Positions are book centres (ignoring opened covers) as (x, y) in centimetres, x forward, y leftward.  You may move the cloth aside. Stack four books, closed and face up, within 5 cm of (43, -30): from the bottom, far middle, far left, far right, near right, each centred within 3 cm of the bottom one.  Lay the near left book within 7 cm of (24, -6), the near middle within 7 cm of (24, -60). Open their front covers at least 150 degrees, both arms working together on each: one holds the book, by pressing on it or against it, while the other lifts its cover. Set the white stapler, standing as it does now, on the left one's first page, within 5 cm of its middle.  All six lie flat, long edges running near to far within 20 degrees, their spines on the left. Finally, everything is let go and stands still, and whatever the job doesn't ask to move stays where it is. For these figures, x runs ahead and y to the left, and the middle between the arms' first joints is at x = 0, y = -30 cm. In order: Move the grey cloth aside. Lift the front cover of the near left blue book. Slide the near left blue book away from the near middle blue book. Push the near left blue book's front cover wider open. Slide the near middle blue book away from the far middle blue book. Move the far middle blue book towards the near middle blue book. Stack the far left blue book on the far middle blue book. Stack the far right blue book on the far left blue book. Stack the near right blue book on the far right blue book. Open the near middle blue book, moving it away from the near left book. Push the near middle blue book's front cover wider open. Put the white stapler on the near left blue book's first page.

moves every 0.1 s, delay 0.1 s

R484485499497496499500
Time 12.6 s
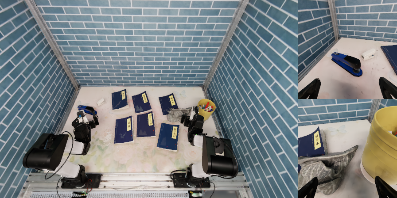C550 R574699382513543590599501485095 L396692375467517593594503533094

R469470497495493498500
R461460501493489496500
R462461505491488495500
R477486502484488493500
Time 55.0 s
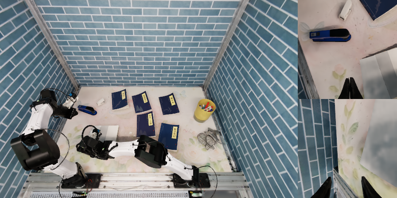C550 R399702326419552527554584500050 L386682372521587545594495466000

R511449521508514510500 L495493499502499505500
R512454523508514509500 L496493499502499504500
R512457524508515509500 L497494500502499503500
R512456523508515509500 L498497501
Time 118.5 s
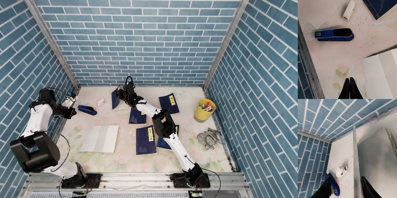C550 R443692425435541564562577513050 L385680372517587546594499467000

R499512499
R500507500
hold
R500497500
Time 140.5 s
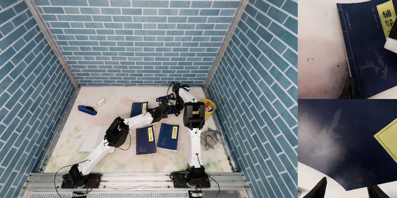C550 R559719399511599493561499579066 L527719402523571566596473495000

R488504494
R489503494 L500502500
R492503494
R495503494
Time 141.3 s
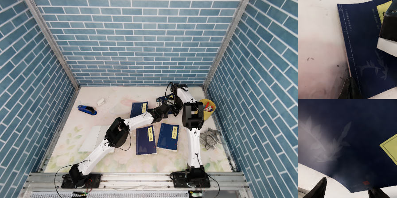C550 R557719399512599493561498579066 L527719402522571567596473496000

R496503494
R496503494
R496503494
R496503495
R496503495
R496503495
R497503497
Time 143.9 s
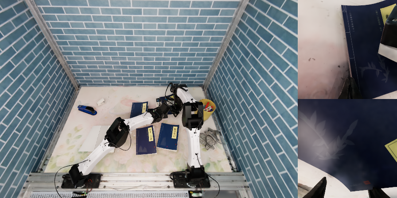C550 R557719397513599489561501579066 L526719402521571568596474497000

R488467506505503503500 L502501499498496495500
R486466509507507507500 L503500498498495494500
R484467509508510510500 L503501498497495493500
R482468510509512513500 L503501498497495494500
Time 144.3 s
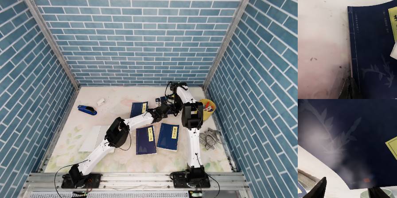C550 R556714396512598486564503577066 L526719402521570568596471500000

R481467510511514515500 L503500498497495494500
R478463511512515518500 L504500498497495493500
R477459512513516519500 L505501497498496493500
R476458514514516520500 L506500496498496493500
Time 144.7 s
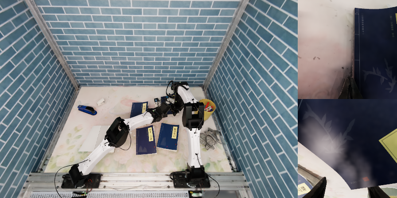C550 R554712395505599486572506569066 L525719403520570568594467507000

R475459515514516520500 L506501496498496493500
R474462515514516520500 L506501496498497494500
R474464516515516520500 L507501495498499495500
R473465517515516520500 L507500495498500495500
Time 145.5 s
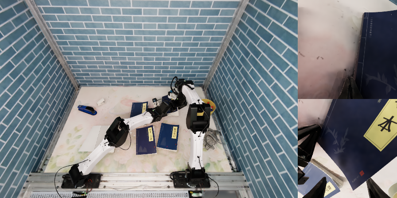C550 R549703395484599497588515545066 L524719404519570569592462514000

R480474530517516522500 L509501493499502498500
R478473532518515521500 L509501493499502498500
R476471534519515521500 L508501493499502498500
R475470535519514521500 L508501493499502498500
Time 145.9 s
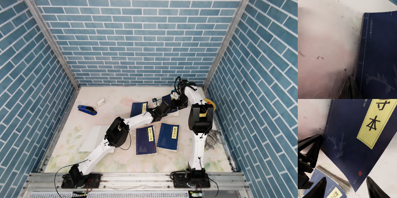C550 R548704396475597503593523530066 L524719404519570569591462514000

R474469536520514522500 L508501493499503498500
R475469533519509519500 L509501493499503498500
R476467533519509520500 L509501492499503498500
R478466533519510520500 L509501492498504498500
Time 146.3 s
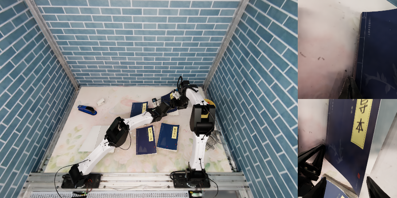C550 R545704399466593512593532519067 L525719404519570569591461514000

R490466534519515516500 L507501492498503500500
R505462539521519512500 L501501494499502502500
R507458538521516509500 L500501495499502503500
R507457537521511505500 L500501495499502503500
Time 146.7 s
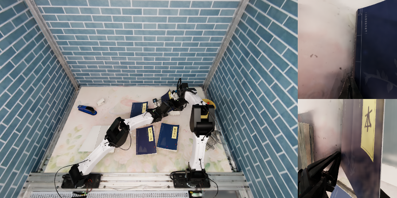C550 R539706399454587515589545510066 L527719403522569569590458513000

R507456537521508503500 L500501495499502503500
R507456536521506502500 L500501495499501503500
R508457533520505501500 L499501495
R510458530519505500500 L499501496
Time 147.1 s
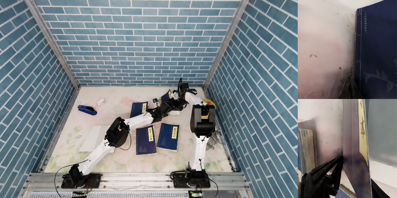C550 R538705401451585519587549506066 L527719403522569569590458513000

R510462527518504499500 L499501497
R512470524515504498500 L496501499
R512483519511503497500 L492501505
R510496513506503497500 L489501508
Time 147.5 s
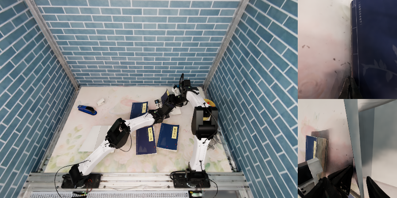C550 R537695405449580531586550512066 L530719400524570567591459510000

R509504506502502497500 L490500508
R508505503500502497500 L492501506
R506506500499501497500 L493501504
R503506499 L494501505
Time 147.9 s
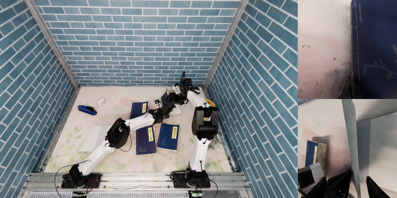C550 R539694408451580535587548512066 L529719400524571567591460510000

R501505499 L494501504
R500504498 L494501504
R499504498 L495501504
R499504498 L495501504
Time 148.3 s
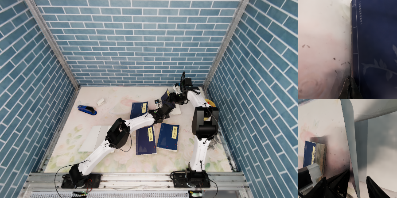C550 R540694408453580536588547512066 L529719400524571567591460510000

R499504498 L495501504
R499503498 L495501503
R499503498 L496501503
R499503498 L498501502
R499503498
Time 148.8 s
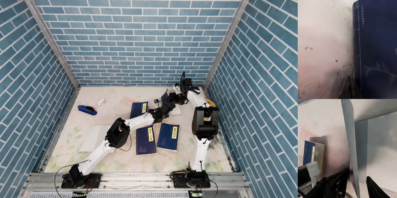C550 R540694408453581536588546512066 L529719400523571567591460511000

R500503499
R500503499
R500502499
R499502500
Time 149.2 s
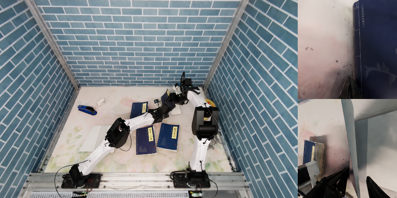C550 R540694408453581535588546512066 L528719401523571567591460511000

hold
hold
hold
hold
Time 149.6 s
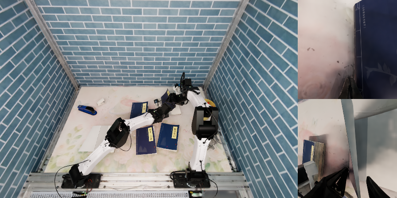C550 R540695408453581534588546512066 L528719401522571567591460512000

hold
R500499501500500501460 L500495499
R500499501500500501460 L499491498
R500499501500500501460 L498476497
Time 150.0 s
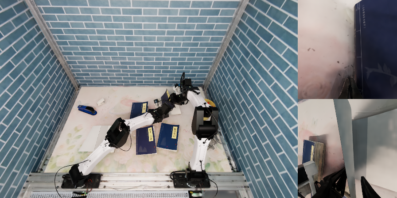C550 R540695408453581534588546512038 L528719401522571567591460512000

R499499500500500501473 L497462496
R499499500500500501483 L494448495
R498498500 L493435494
R499498501 L496427494502501496500
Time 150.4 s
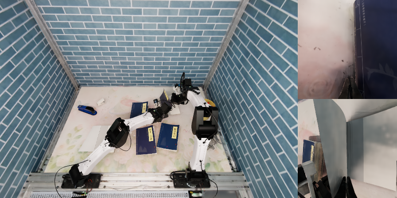C550 R540696408452581534588547511003 L525719400518574565593465514000

R499498501 L503427497505502493500
R499498501 L511429500507502490500
R499498501 L510428500508502489500
R500498501 L507428498508502489500
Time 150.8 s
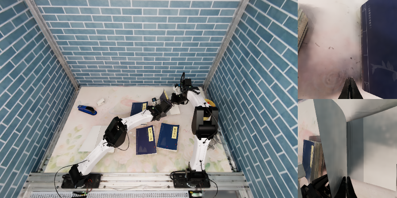C550 R540696408452581534588547511003 L521715398514577562594470516000

R499498501 L504426497508502489500
R499498501 L504427497508502489500
L505432498508502489500
L506440498507503490500
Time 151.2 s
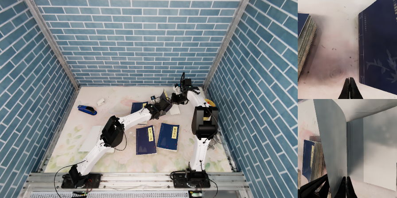C550 R540695408452581534587547511003 L519708397515576563594468516000

L506445497506503491500
L506446498506503491500
L506444497506503491500
L506442497507503490500
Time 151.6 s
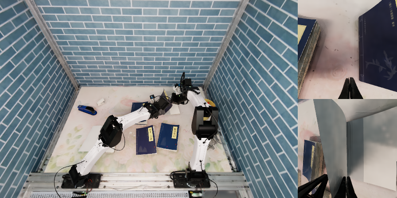C550 R540695408452581534587547511003 L518706397515576563594469516000

L508444497507503490500
L510446498507503490500
L512449499507503490500
L512451499507503490500
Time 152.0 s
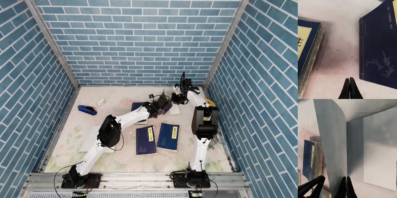C550 R540695408452581534587547511003 L516704396514576563594469516000

L512450499507503490500
L512450499507503490500
L512453499507503490500
L511460499506503492500
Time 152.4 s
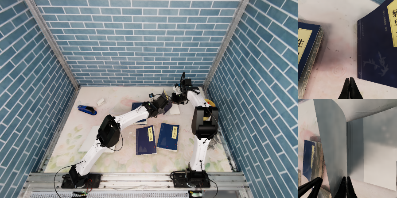C550 R540695408452581534587547511003 L517700396517575564593466515000

L508474500504502494500
L505491500502501497500
L502502499
L501506499
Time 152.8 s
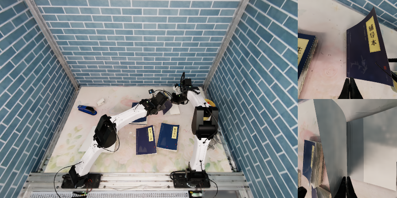C550 R540695408452581534587547511003 L519690397523570568590459512000

L500505499
L500503499
L500502499
L500503499
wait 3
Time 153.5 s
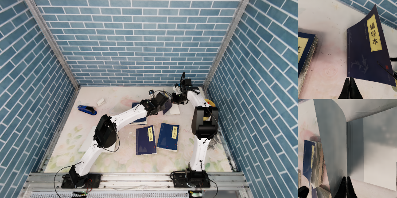C550 R540695408452581534587547511003 L519691397522570567591459512000

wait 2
R506490501500500505498 L486499495499502502500
R512479502499500510498 L472498489499505504500
R517471502498500514498 L461493484499507505500
R514480499497499511498 L474482492502505501500
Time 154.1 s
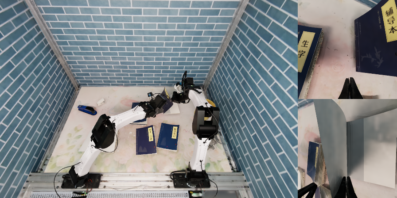C550 R542690409448578536585552511003 L514696392520574564593465511000

R512485494495498512498 L475475498504505499500
R510486491493497514498 L472480497503506500500
R513481491493497516498 L462490489501507503500
R509485491494497513498 L472491494501505502500
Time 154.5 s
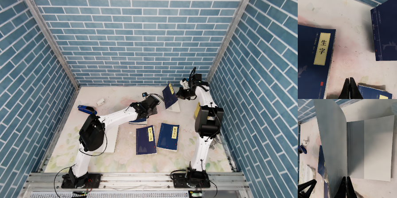C550 R548682412440571537579561510003 L504692388522574563594467505000

R510481489494497514498 L473488494501506502500
R508479488493496516498 L473487492501507502500
R510474489493496518498 L463491487500508504500
R504482487493496515498 L471491492501506502500
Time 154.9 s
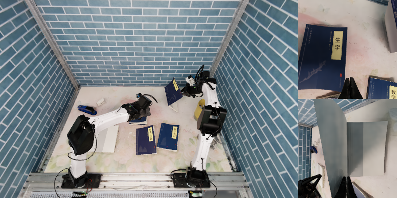C550 R554674413432564537571570509003 L494690384523576561596471500000

R496481482493498512498 L472489493501506502500
R486478478493498509498 L471491491501507502500
R481469479495499508498 L463494486500508504500
R483470483497499506498 L472493492500506503500
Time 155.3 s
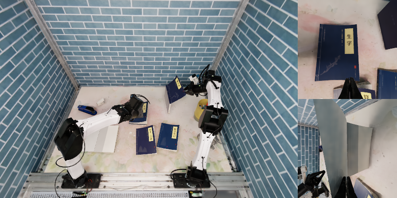C550 R557670411427560534565576506003 L483688380523577559597475495000

R477464480499500505498 L473492492501506503500
R471460477500500504498 L471494489500507504500
R465456474500501504498 L460498483498508505500
R472465479500500503498 L470496489499506504500
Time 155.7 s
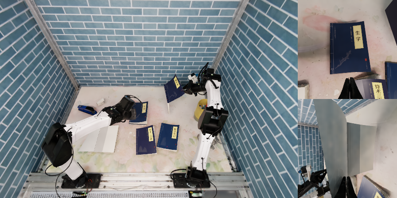C550 R552663408426558534563577504003 L473686376524577559597478489000

R471476481500501502498 L471496489499507504500
R470487481499503502498 L469499486498508505500
R465491478498504502498 L460502481497509506500
R472488484 L469500486497506505500
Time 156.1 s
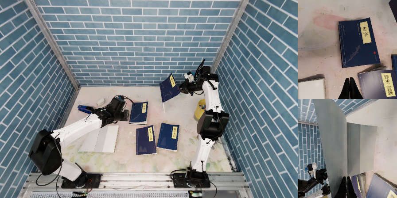C550 R542657402425557534561579502003 L463685372525578558597481484000

R473485487503503500498 L471498485498507505500
R472490487503504499498 L470500484497508506500
R467497482501505498498 L460502480496509507500
R473496486502504498498 L469501484497507505500
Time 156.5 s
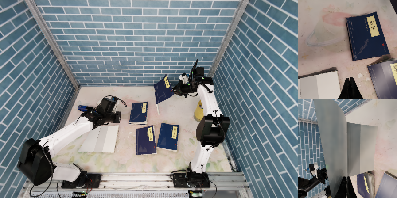C550 R532656397425557534561580501003 L452683369524579556597485479000

R473493487504504499498 L471501483497508505500
R473493489504506499498 L470503481496509505500
R468496485503507499498 L462503479495509506500
R475494489503505499498 L472502483496508505500
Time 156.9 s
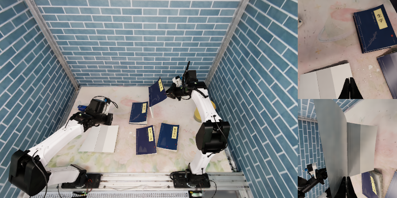C550 R522656392426557535561579499003 L441682365523580555596490475000

R475492489504505499498 L474502482496509505500
R475493490505507499498 L472504480495510505500
R470497486504507498498 L462503477495510505500
R476495489504506499498 L474502481496508504500
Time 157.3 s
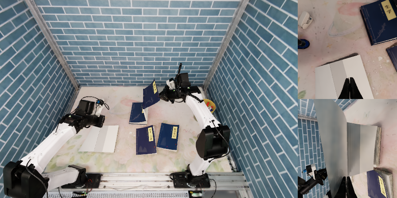C550 R511656387427558536562579498003 L430681361521582554595495470000

R489499498505505500498 L476502480496510503500
R501507505505506500498 L474504479495511504500
R506515506505505499498 L465503476494511504500
R505509504505504499498 L477502480495509503500
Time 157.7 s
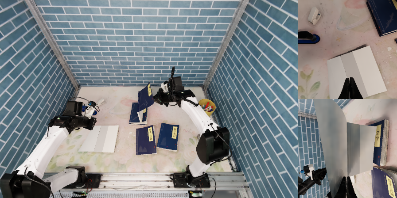C550 R505659383427558536561579497003 L418680356519583552594500466000

R504510504506503499498 L494502486496509500500
R503514504506503500498 L504500492498508499500
R489516503506503499498 L506499496499505498500
R475515502505503499498 L505498497499504498500
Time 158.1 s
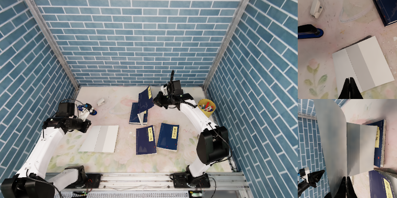C550 R505664384427557537561579497003 L413681353519585549592502461000

R473514503503504498498 L505498497498502497500
R472521505502504498498 L503499498499501498500
R475529508502505498498 L502498500
R474536508502505498498 L501497501
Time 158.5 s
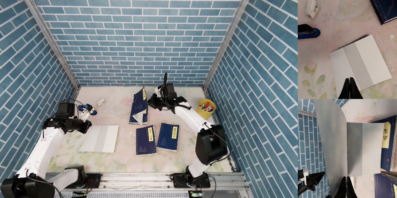C550 R495667383426556538560580500003 L414681352522586547591500458000

R472539507501505497498 L500497502
R483544508501506497498 L500497502
R495546508500507497498 L499498502
R504544508501507497498
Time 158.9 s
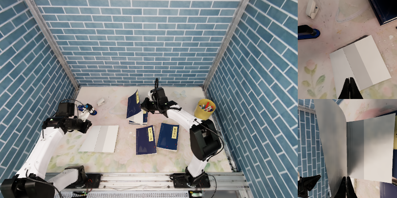C550 R485677382425555537560580501003 L415680352522585547591500458000

R506537508501506497498
R505529508502505498498
R504522507503504498498
R505519506503504498498
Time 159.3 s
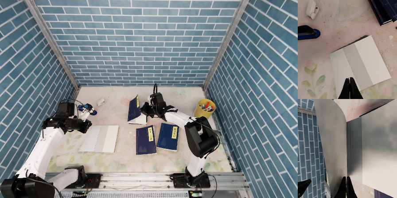C550 R485687383427557537561579499003 L415680352522585547591500458000

R505518505503504498498
R505516505502504498498
R505516504502504498498
R505516504502504498498
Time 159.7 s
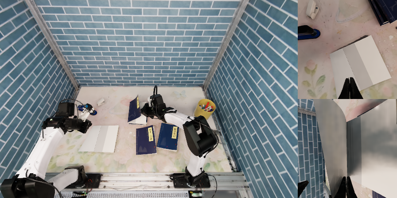C550 R485690383427556538561579499003 L415680352522585547591500458000

R505518503501504498498
R506518504501504498498
R506516504501503497498
R506513503501503497498
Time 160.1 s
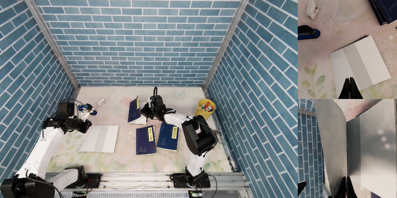C550 R484692383427556539560580500003 L415680352522585547591500458000

R506511502501503497498
R506510502501503497498
R506510502501503497498
R506509502501503497498
R505509502501503498498
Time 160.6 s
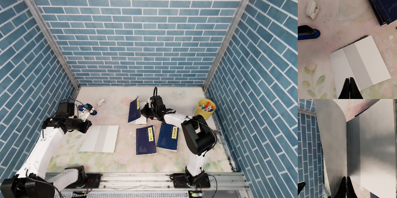C550 R485693383427556539561580499003 L415680352522585547591500458000

R504507502
R502504502
hold
hold
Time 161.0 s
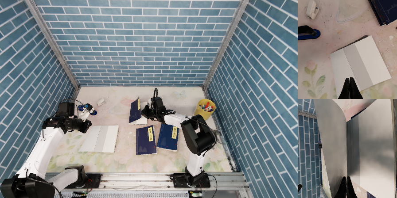C550 R486695384429557541562579499003 L415680352522585547591500458000

hold
R502502500500500500528
R503505499500500500528
R514516499499500500519
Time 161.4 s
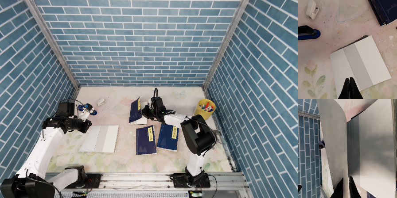C550 R486695384429556542562579499020 L415680352522585547591500458000

R523526498
R534520494
R537507489
R533493486501496501500
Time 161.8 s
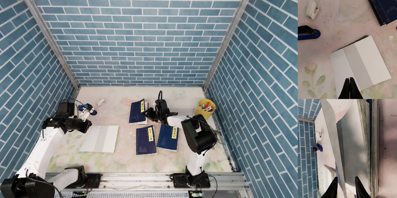C550 R493702385431558543563578495029 L415680352522585547591500458000

R527473486503495502500
R523463485503494502500
R522463483501494502500
R524468480498494501500
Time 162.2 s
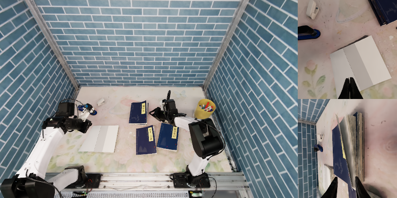C550 R506697384431556546562578497029 L415680352522585547591500458000

R522461481497495500500
R518449483496495500500
R508455487498495501500
R501470488498495501500
